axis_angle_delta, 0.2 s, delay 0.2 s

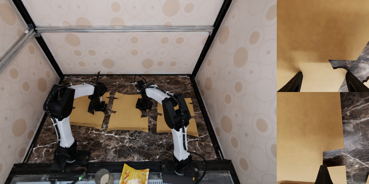R 325 -73 50, -3 10 -99, -17 -98 -9, 1. L 299 232 15, -10 0 -99, 14 -99 -2, 76. Camera -177 -82 887, 62 5 -78, 10 -100 1

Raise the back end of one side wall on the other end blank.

right position: 0.1 -1.8 -0.6; rotation: -0.91 0.36 -0.22 7.6; gripper: 1.9
left position: -0.1 0.4 -0.8; rotation: -0.90 -0.35 0.27 1.9; gripper: 7.0
